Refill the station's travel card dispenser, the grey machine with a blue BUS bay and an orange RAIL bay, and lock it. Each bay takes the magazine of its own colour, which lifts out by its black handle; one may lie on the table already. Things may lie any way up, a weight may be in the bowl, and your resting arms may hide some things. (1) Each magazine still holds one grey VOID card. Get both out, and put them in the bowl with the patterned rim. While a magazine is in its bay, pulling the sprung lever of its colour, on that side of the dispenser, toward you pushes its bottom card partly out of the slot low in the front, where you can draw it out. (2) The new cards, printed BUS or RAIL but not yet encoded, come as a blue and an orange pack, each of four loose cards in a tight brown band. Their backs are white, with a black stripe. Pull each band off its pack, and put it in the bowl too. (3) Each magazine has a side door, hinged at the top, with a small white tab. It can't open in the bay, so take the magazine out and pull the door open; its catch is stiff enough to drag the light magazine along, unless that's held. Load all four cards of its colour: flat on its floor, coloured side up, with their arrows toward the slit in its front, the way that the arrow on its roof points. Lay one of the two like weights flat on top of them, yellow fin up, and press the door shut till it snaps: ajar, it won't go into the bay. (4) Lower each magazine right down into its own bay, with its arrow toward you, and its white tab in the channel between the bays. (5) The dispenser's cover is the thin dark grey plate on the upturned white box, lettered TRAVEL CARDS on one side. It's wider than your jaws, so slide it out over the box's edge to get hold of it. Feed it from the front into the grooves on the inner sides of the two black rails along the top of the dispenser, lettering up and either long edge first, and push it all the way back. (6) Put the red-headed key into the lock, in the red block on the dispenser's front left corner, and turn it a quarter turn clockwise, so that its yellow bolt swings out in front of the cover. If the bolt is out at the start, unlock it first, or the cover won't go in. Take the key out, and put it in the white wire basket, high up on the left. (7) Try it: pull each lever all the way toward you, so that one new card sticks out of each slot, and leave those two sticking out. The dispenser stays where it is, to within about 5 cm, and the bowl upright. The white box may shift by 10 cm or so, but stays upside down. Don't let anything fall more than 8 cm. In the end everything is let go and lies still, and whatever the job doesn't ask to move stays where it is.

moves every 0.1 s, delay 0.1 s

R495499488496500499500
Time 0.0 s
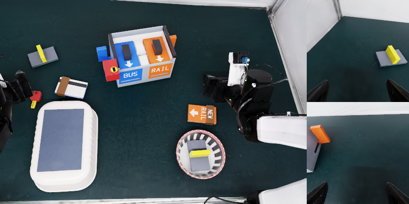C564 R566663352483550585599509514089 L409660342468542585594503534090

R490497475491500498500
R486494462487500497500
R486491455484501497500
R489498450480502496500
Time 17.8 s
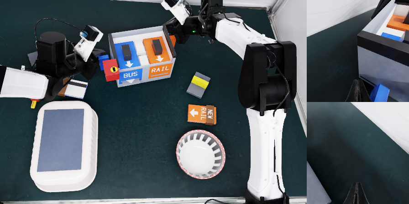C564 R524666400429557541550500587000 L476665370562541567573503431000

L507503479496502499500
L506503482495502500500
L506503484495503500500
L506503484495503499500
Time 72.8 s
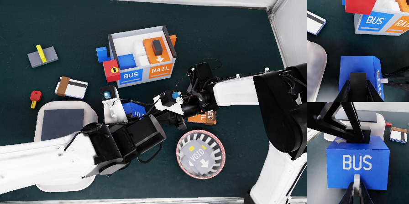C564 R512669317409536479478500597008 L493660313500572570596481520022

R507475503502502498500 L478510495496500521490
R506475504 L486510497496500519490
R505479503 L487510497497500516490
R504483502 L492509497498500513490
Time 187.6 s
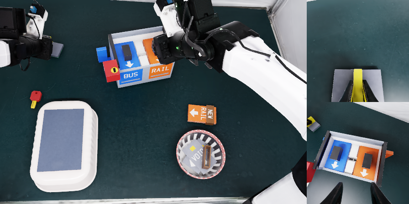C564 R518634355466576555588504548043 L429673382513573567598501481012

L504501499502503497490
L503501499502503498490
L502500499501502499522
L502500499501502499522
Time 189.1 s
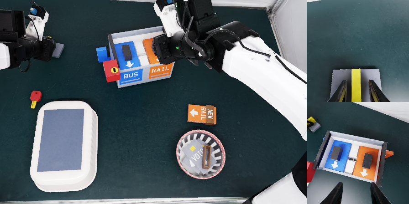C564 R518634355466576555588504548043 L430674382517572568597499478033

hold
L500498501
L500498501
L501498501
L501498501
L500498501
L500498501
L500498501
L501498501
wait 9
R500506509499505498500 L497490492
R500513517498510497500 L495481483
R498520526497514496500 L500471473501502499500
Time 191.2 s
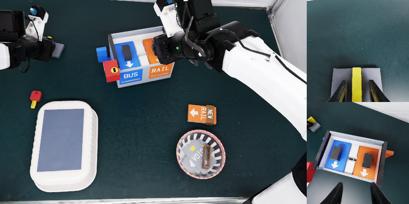C564 R519635356467576556589504546043 L430673380516572567598499478033

R497526532495516495500 L504463468501503499500
R497528530495516495500 L517466471501507498500
R499525526495516495500 L529476472500510497500
R500517517497512496500 L541480471498513497500
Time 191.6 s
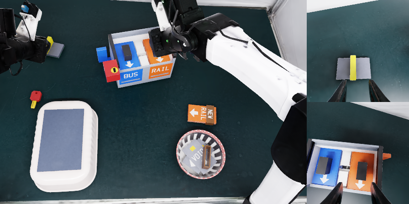C564 R517641365478580556594502534043 L432660373518569571597499476033

R500510510498508497500 L551481466497515496500
R500507504499505498500 L554472465498516496500
R499506504499503498500 L552466465499515495500
R498506504499502498500 L545469468499513495500
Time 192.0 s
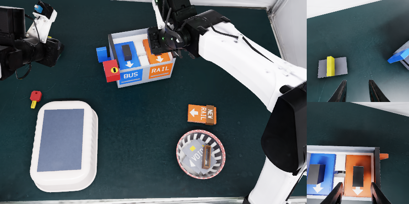C564 R518643366483580557596500529043 L448650364531567568592497461033

R497506504 L540477471498511496500
R498506503 L541480469497511496500
R499506501 L546478468498511495500
R500504500 L548476468499511494500
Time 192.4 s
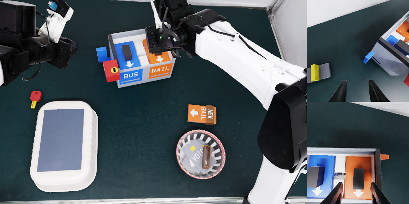C564 R517644367484581557596499528043 L462641357540565564587495450033

L547474470501511494500
L544480473501510494500
L542484475501509495500
L542489476501509495500
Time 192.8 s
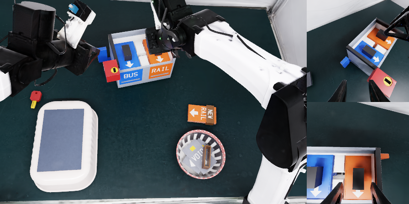C564 R517644367485581556596499527043 L477634349551561561580493440033

L542491478502509495500
L546496478505509494500
L550501478507509493500
L548507481507508493500
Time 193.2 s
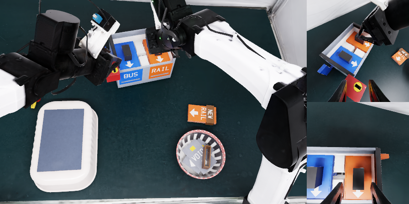C564 R517644367485581556596499527043 L492633340560558555571492430033

L545508486507507493500
L544517491508506493500
L547529491507506494500
L544536491506506495500
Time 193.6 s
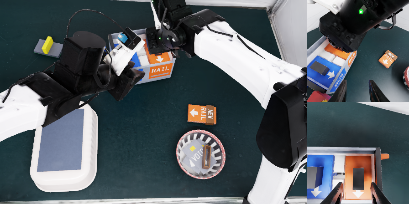C564 R517644367485581556596499527043 L506638334568551553564494423033

L539533494506505495500
L535528497507504494500
L534527498508504494500
L534532496507504494500
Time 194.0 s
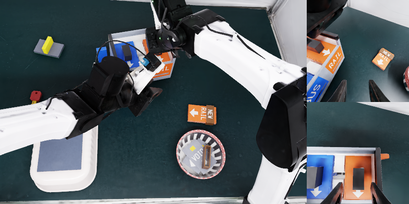C564 R517644367485581556596499527043 L518649332573547550558496419033

L533537495507505495500
L527534496506504495500
L523527497506503495500
L514513499505502496500
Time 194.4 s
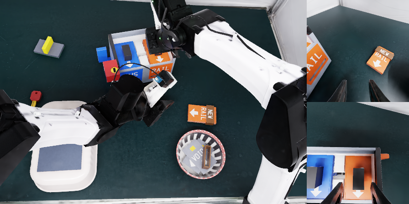C564 R517644367485581556596499527043 L526661330576544548554497416033

L509504500504501497500
L505500501503500497500
L504502501503500498500
L503504500
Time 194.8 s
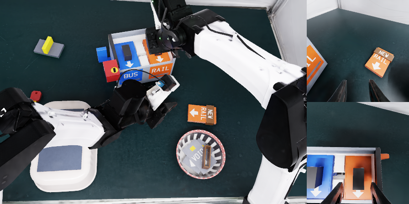C564 R517644367485581556596499527043 L528661330578539549554498416033

L502506499
L501508499
L500507499
L500505499
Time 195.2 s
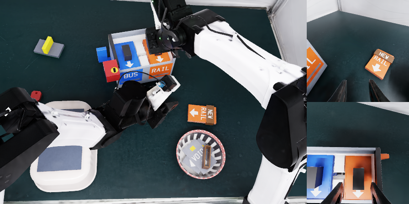C564 R517644367485581556596499527043 L529662330578539549554499416033

L500502499
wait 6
R500507503
R500514505
R499519507
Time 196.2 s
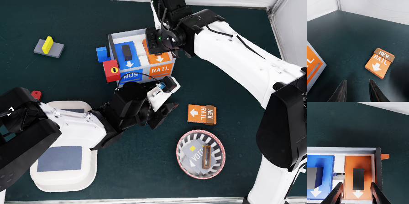C564 R517645368485581557596499527043 L529662330578539549553499415033

R500522506
R502520504
R503519502
R504516502499501500500
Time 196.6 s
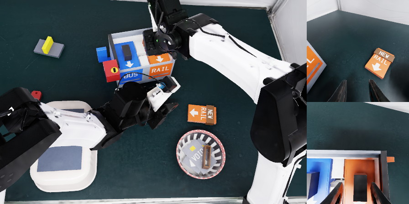C564 R516650370485581557596499527043 L529662330578539549553499415033

R504516502
R504517502
R505515501
R505512499
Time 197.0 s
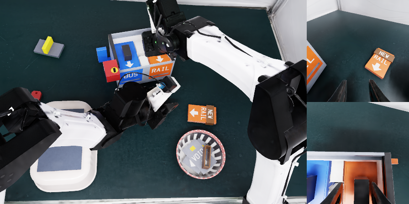C564 R515652371484581557596499527043 L529662330578539549553499415033

R505509498
R505508498
R506508498
R507508498499501500488
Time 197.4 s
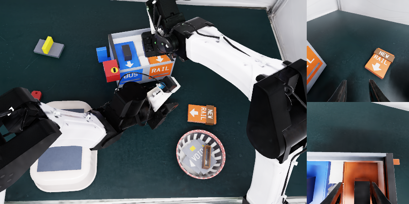C564 R515653371484581557596499527043 L529662330578539549553499415033

R507507498499501500488
R507503500500501500485
R505498502500500500491
R503496502501500501473
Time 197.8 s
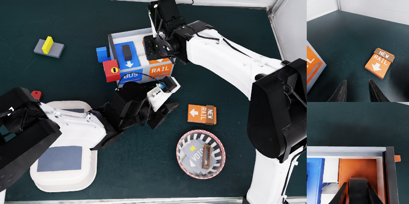C564 R517655370486582556596499526023 L529662330578539549553499415033

R501495501501500501477
R501495501501500500479
R501495501501500500479
R501495501501500500479
R501496501
R501496501
R501496501
R501496501
R501496501
R501496501
R501496501
R501496501
R501496501
R501496501
R500496501
R500496500
